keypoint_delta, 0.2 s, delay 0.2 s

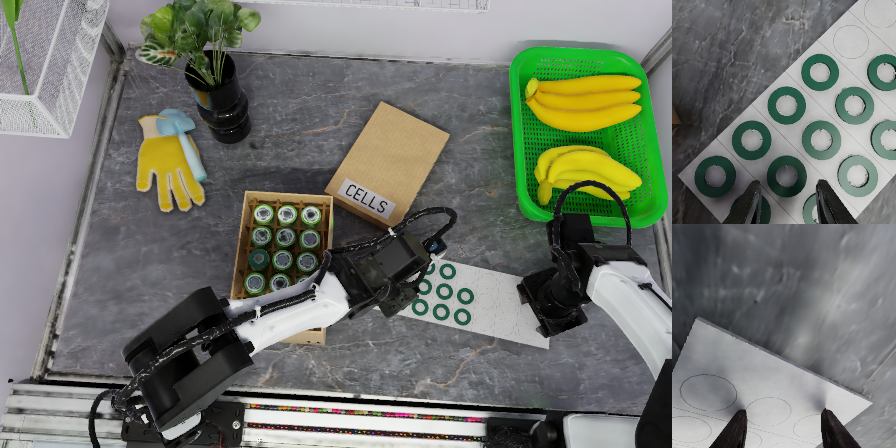R 359 882 150, -1 99 -10, 35 -9 -93, 50. L 120 864 208, 43 86 26, 52 -1 -86, 37. Camera 901, 0 94 34, 100 0 0

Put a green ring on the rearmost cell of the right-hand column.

R500503502502500494499500502 L500500500502500496497500503
